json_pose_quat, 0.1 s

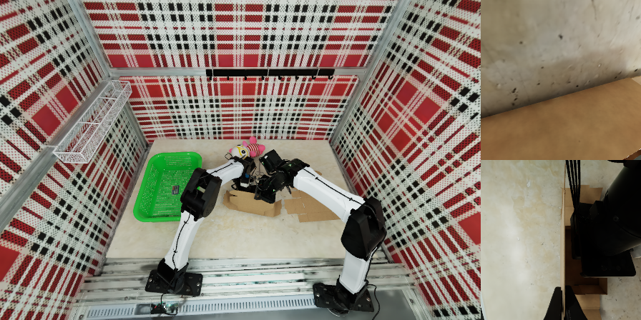R 304 17 148, 4 45 -89, 99 -14 -2, 1. L 340 37 17, -27 -37 -89, -10 -91 40, 0. Camera -119 70 855, 66 3 -75, 7 -100 2
{"right": {"position": [0.304, 0.017, 0.148], "rotation": [0.160, -0.736, -0.636, -0.168], "gripper": 0.001}, "left": {"position": [0.340, 0.037, 0.017], "rotation": [0.198, 0.970, -0.074, -0.122], "gripper": 0.000}}

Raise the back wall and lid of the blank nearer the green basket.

{"right": {"position": [0.319, 0.016, 0.159], "rotation": [0.168, -0.728, -0.636, -0.192], "gripper": 0.000}, "left": {"position": [0.342, 0.040, 0.007], "rotation": [0.183, 0.973, -0.078, -0.117]}}
